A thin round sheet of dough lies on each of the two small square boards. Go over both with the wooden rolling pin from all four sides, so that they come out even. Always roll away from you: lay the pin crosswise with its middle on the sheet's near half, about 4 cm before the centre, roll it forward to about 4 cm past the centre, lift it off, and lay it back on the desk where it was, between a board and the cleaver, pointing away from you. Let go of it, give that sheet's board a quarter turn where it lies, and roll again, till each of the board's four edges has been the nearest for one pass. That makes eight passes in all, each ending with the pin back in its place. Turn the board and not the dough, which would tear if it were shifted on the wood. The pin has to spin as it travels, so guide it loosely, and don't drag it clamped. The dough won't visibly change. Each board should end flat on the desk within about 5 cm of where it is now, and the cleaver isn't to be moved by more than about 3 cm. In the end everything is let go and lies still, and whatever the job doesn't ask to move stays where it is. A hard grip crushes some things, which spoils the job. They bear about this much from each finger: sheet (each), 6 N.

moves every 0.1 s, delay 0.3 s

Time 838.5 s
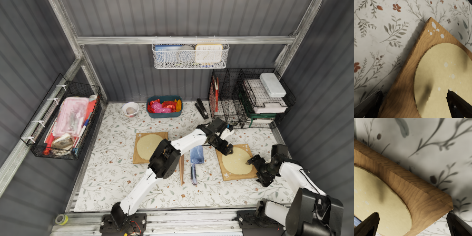C551 R592718338482593531546536419087 L563717372565576502547462420088

R503493516504500499500 L498508481495500505500
R505492518504499499500 L497508478494500507500
R506491520505498499500 L496509474493499509500
R508491522507498498500 L495509470492499510500
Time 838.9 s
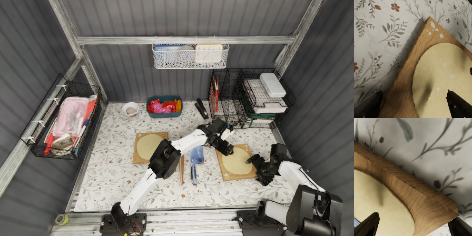C551 R592719339482593531546536419087 L563717371565576502547462420088

R508489524508497498500 L495509468491499510500
R508488526509496498500 L494510465490499510500
R509488527510496498500 L494510463489499510500
R509488528510495498500 L493509462489499510500
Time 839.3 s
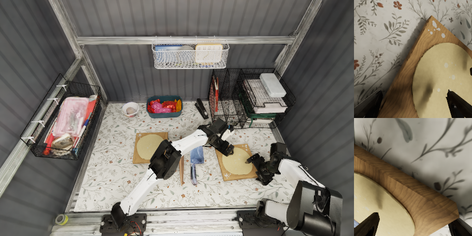C551 R592720339481594528547534419087 L563717371562578504550464422088

R509487528511495498500 L493508461489499510500
R509487529511495498500 L492508460488499510500
R508487529511495499500 L492508459487499510500
R507487529511495499500 L491507458487499510500
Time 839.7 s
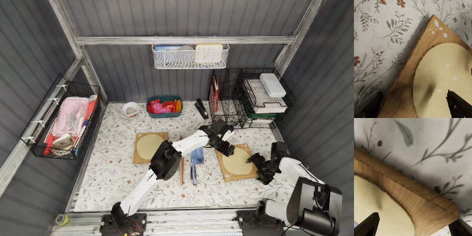C551 R593720340480594527548533419088 L563718370560580506554465424088

R507487529511494499500 L492507458487500509500
R506487529511494499500 L492506457487500509500
R506488529510494500500 L492506457487500508500
R505488529510495500500 L493505457487500508500
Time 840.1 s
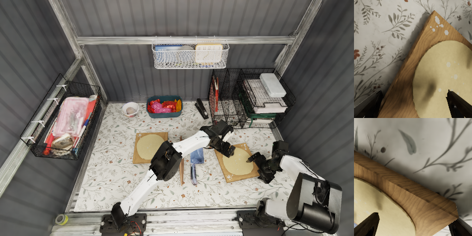C551 R595720341480594527551533420088 L562718369557582507559466427088

R505488528510495500500 L493506457486500508500
R504489527510495500500 L494505458487500507500
R503489527510495501500 L495505458487500507500
R503490526509495501500 L496503458488500506500
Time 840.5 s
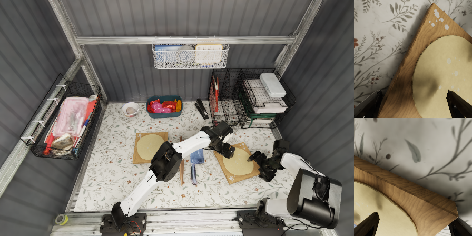C551 R596720343480594526553533422088 L561718367553585506563466430088

R502490526509495501500 L497502459488500505500
R502490526509495501500 L498501460489500504500
R501491525509495501500 L499499462489500504500
R501491525509495501500 L500497463490500503500
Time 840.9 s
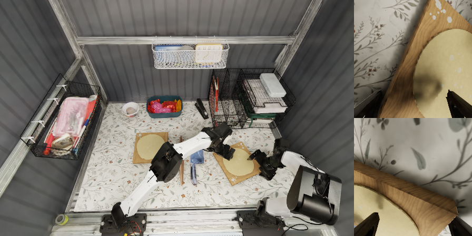C551 R597720345479594527556534424088 L559720364549587505567466434088

R501491524509495501500 L500497464490500503500
R501491525509495501500 L500497464490500503500
R501492525509494501500 L500497463490500503500
R501492526509494501500 L500497463491501502500
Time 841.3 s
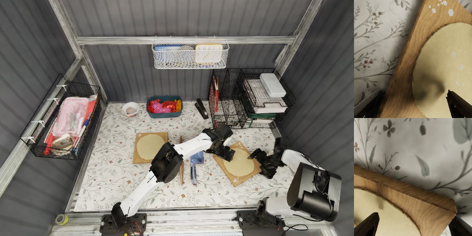C551 R598720347479594527557534426088 L559721362547588504570465438088

R500492526509494501500 L500497462491501502500
R500492525509495501500 L501497463491501502500
R499492524509495501500 L502497465491500502500
R498492524508495502500 L502497466491500502500
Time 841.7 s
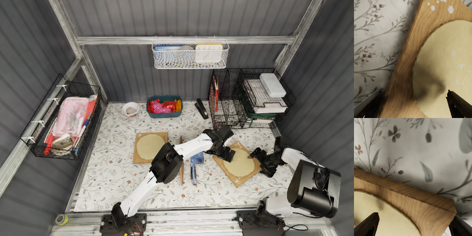C551 R599720348479594527560534428088 L558721360546589504573465441088

R498492525508495502500 L502498465491500502500
R498492525508494502500 L502498465491500501500
R497492524508494502500 L503498465491501501500
R496493524508494502500 L503498465492501501500
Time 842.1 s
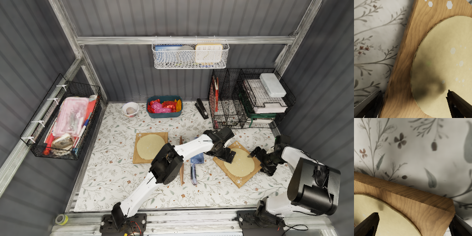C551 R600720350479594527562534429088 L558721358544590503575465444088

R495493523508494502500 L503498466492500501500
R494493523507494502500 L503498466492500501500
R493493523507494502500 L503498466492500501500
R493494523507494502500 L503498467492500501500
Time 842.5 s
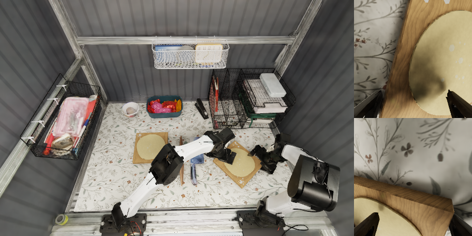C551 R601720352479594528564535432088 L558720356543590503577465447088

R493494518506495502500 L501498472493501501500
R494494515505495502500 L499497477494502501500
R495494512504496502500 L497497481494503501500
R497493510504496502500 L495496484495503501500
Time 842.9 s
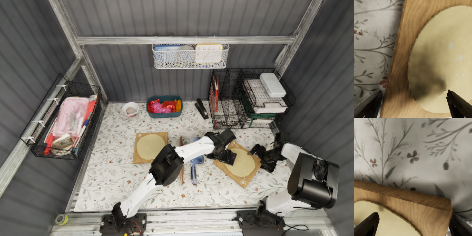C551 R601720354479594528566535434088 L558720354542591503579465450088

R498493509503497502500 L493496487495503501500
R499493508503497502500 L491496489496503502500
R500493507502498502500 L490495491496503502500
R500494506 L488495494496503502500
